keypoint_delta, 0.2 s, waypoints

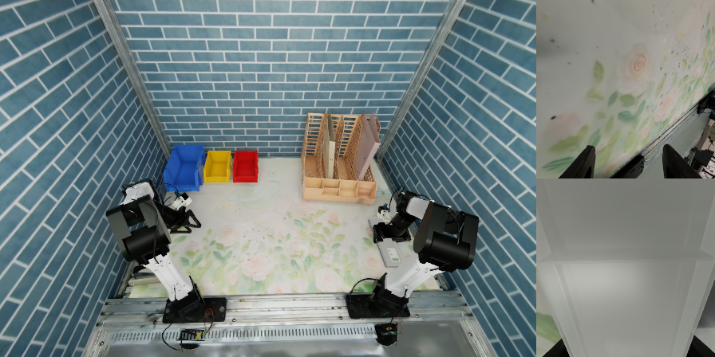R 485 834 409, 0 100 -1, 100 0 2, 73. L -274 745 413, 64 77 0, 77 -64 2, 53. Camera 848, 1 75 67, 100 -1 0

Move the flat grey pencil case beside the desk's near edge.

R500498501493500499507500499 L500500500497502500504497500
